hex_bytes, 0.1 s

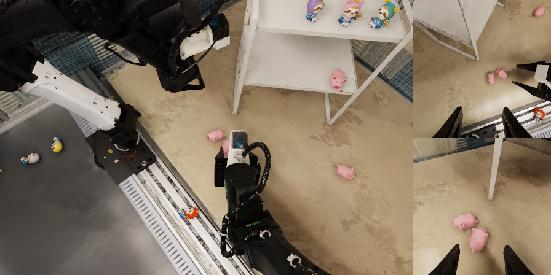R 68 619 251, -2 44 90, 100 0 2, 53. L -22 434 340, 50 85 18, 33 0 -94, 44. Camera 700, 0 91 42, 100 0 0

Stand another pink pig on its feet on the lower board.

7DE7EF8008008008006A3800800800800800800875
